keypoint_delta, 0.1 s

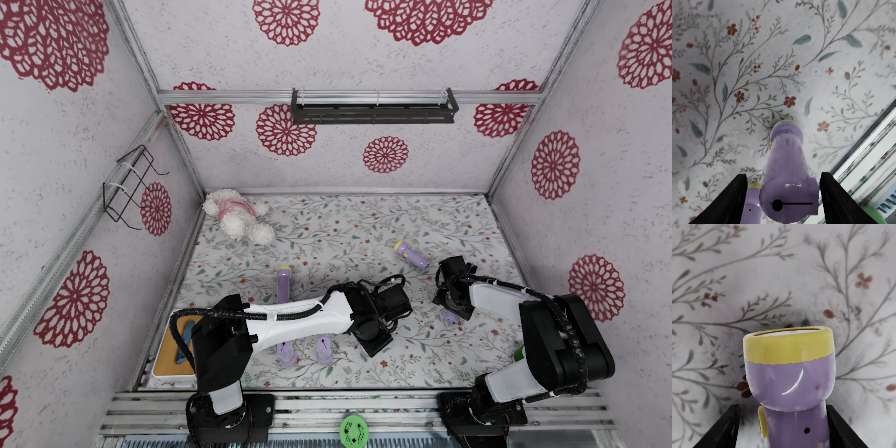R 352 872 413, 21 93 31, 84 -1 -55, 59. L 86 776 282, 19 97 15, 58 1 -81, 59. Camera 888, 0 77 64, 100 0 0

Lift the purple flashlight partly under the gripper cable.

R499498500535500475464500522 L498483499503500495499500503
